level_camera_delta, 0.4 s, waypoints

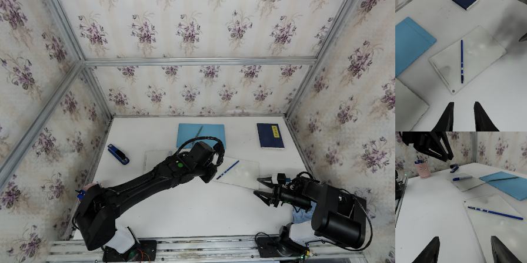R 273 770 347, -90 14 41, 42 9 90, 60. L 73 699 397, 53 73 45, 65 0 -76, 21. Camera 882, 1 76 65, 100 -2 0

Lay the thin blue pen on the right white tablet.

R500500500500500500501 L500492500502500498501
